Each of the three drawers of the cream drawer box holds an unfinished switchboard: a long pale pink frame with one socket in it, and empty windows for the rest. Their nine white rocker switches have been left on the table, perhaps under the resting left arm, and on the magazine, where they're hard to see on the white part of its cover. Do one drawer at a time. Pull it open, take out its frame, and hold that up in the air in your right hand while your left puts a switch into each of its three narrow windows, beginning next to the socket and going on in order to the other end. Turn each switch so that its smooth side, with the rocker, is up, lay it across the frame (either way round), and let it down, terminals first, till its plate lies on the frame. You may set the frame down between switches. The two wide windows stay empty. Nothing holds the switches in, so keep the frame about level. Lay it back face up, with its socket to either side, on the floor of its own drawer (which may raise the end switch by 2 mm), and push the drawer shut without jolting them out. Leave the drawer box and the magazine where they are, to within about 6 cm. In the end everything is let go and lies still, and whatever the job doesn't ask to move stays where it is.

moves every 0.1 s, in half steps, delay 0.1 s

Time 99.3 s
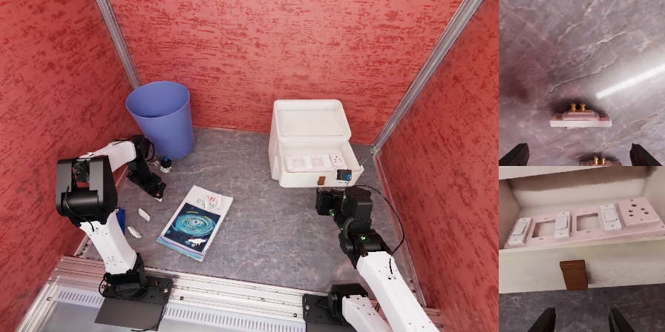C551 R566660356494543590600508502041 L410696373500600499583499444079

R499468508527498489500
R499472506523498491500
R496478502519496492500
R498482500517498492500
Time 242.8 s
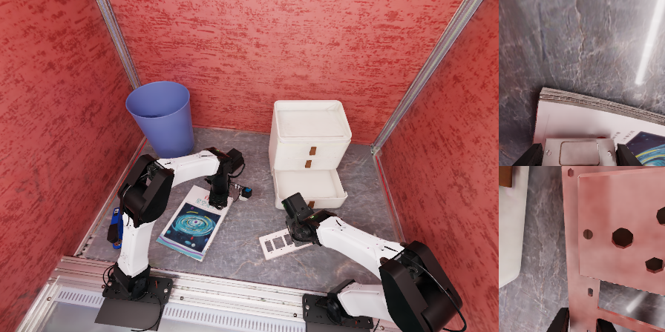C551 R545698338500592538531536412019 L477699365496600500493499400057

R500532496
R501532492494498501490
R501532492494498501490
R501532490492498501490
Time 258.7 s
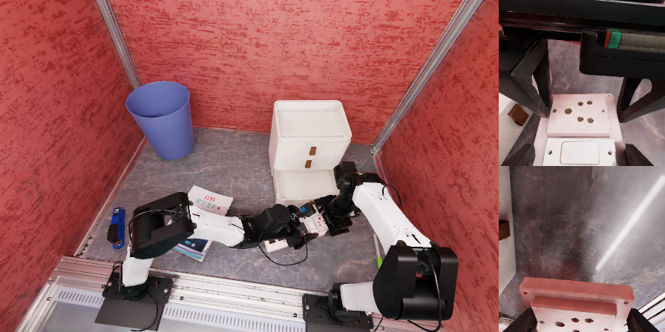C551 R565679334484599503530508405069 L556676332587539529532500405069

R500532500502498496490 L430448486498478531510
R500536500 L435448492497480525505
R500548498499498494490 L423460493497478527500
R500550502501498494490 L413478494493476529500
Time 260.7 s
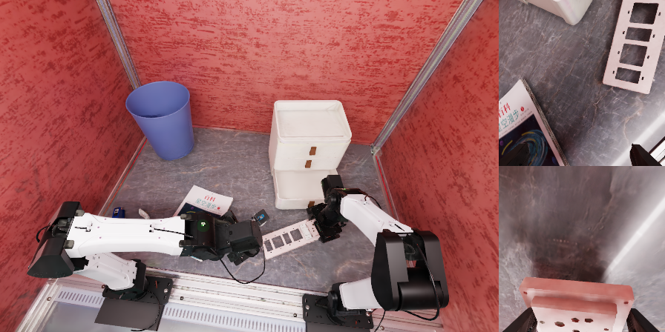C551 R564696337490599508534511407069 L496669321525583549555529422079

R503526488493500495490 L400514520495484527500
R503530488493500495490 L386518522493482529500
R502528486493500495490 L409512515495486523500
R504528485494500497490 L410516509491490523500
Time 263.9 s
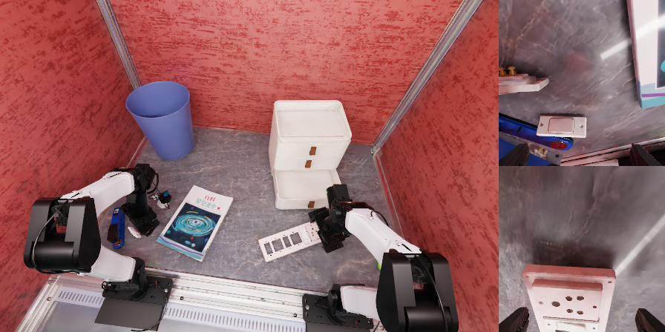C551 R566697333489598517534520408083 L409695336480597485575505434079

R493490507507496505500 L481496494492502499500
R495490507507498505500 L481496494492502499500
R495490507507498505500 L479496494490500497500
R497490506506498503500 L479498494490498497500
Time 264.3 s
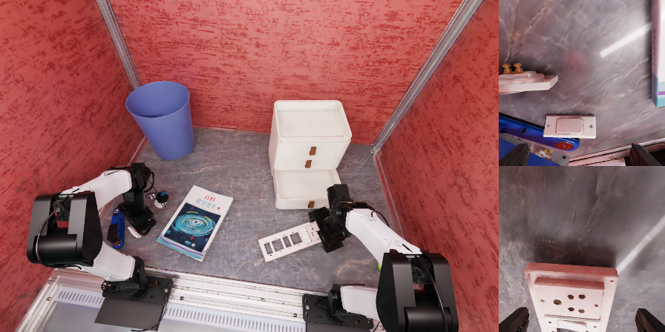C551 R565697333487598518535521409083 L406696337480596482575503434079

R497494506 L479496494490498497500
R498496504 L479496492490498497500
L485494492492500499500
L491494491494500499500
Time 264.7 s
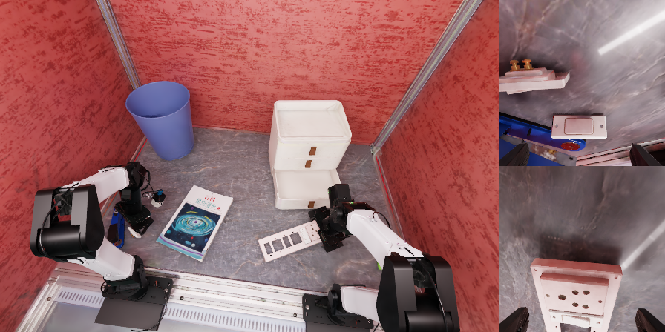C551 R565696334486597519535523409083 L403697338481596480576501435079

L495492491494500499500
L497492488494500499500
L497492488494500499500
L497492488494500499500
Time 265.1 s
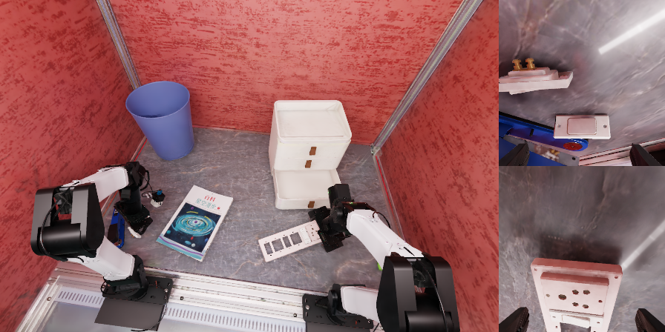C551 R565696334486597519535523409083 L403697338481596480575501434079

L499492488494500499500
L499494488
L501496488
L501498492
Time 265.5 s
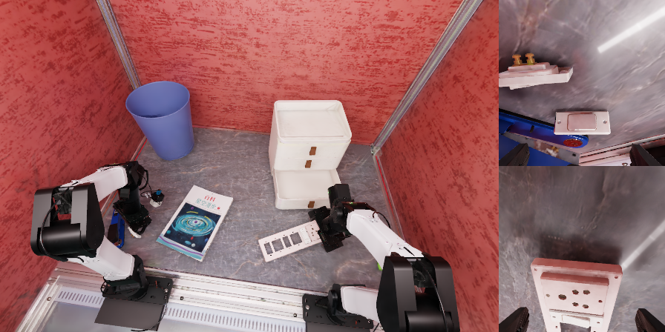C551 R565696334486597519535523409083 L402696337481596478575500434079

L502500496
hold
hold
hold
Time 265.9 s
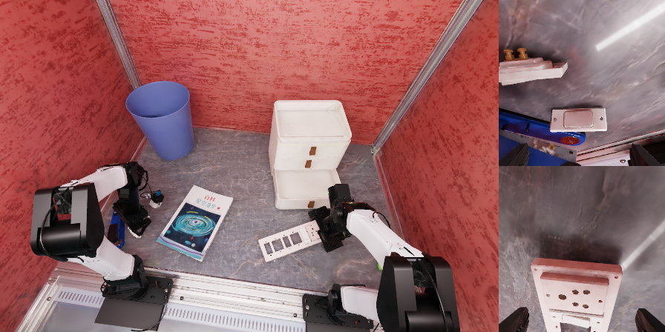C551 R565696334486597519535523409083 L403696336481596477575499434079

L498510500502498500500
L498520500502496500500
L498528498
L498534496500494500500
L498534496
L498530500502494500500
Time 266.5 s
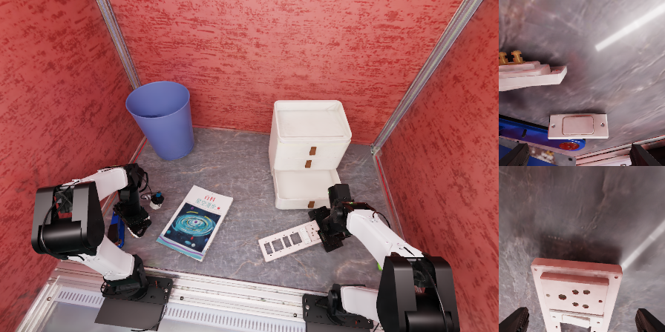C551 R565696334486597519535523409083 L402699336482595476576498435079

L498526500502494500500
L498526500502494500500
L500526500502494500500
L500526498502494500500
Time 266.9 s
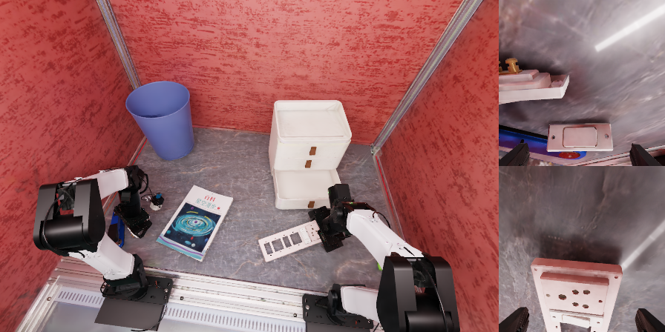C551 R565696334486597519535523409083 L402701336482595476576498436079

L500524498502494500500
L500524498502494500500
L500520498502494500500
L502516498
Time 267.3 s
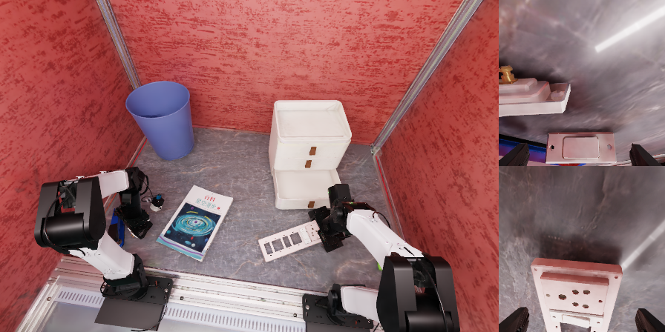C551 R565696334486597519535523409083 L401703336482595476577499436079

L502512498
L502512496
L502510496
L503510496
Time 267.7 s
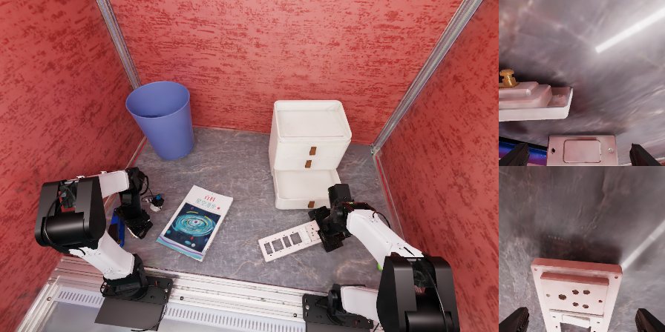C551 R565696334486597519535523409083 L401704336482596477577499437079

L503508496
L502506498
hold
hold
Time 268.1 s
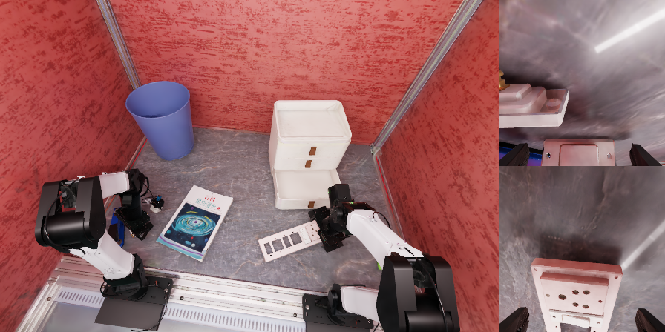C551 R565696334486597519535523409083 L401705336482596476578499438079

hold
hold
hold
R500502500507502505500 L500500500500500500460
R502504500511502509500 L500500500500500500460
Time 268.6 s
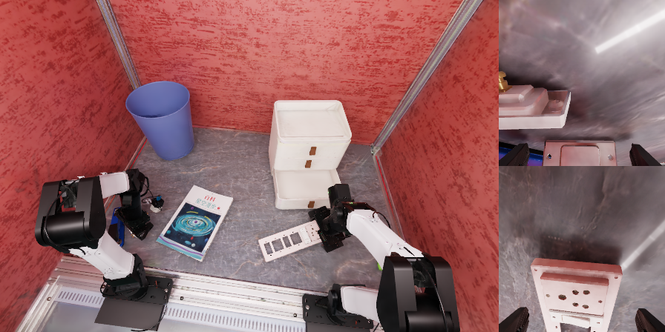C551 R565696334486597520535523409083 L401705336482596477578500438060

R502506498518500514500 L500500500500500500460
R498512496518498518500 L502500500500500500460
R492510499514494514500 L500500500500500500460
R486506502509492511500 L500500500500500500460
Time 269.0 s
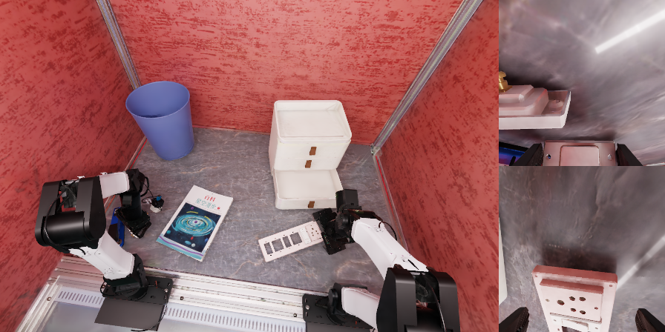C551 R568696333483594528530532410083 L401705336482596477578500438056

R483510506505492507500 L500484504504502500490
R484518504503494506500 L501468508510504501490
R484524502501494506500 L523448505518506502490
R486528500498496504500 L544430501527508503490
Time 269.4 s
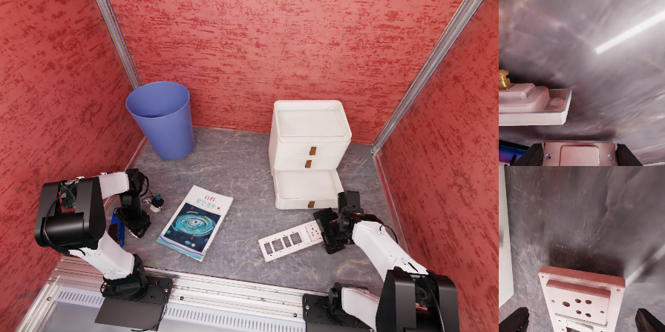C551 R567697335482593532531536412083 L401703336482596480579502438056

R486524500497496504500 L548440494522508501490
R486522498497496504500 L561456485520506498490
R486520498497496504500 L568468478518500496490
R487520495497496504500 L582466478524500497490
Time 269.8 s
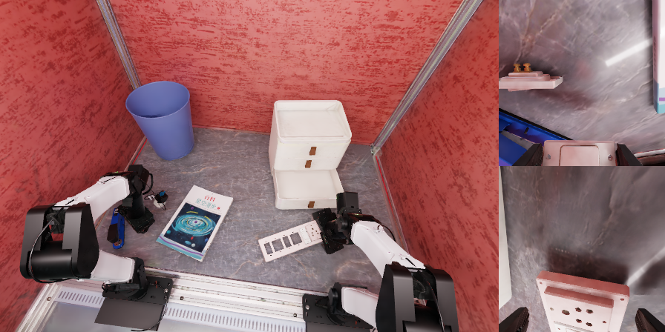C551 R567698336482593532531536412083 L410695336480598494575511435056

R487520493497496504500 L563470486520496496490
R487522493497496504500 L561470489521494493490
R485522494495496505500 L563472486521494491490
R485522494495498505500 L579466484527500491490
